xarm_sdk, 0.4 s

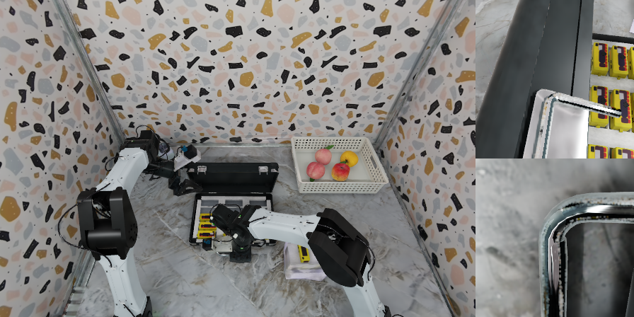R 225 48 16, 4 9 -100, 100 0 4, 10. L 415 183 185, 13 -83 -55, -99 -17 2, 94. Camera -126 47 873, 67 0 -74, 1 -100 0
right.set_servo_cartesian([224.8, 47.8, 16.0, 177.7, -5.2, 90.2])
right.set_gripper_position(87)
left.set_servo_cartesian([414.8, 183.3, 185.4, 178.4, -56.7, -78.8])
left.set_gripper_position(850)

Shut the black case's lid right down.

right.set_servo_cartesian([228.9, 48.4, 15.0, 177.0, -5.7, 89.4])
right.set_gripper_position(0)
left.set_servo_cartesian([345.5, 181.1, 190.2, 179.5, -42.3, -82.4])
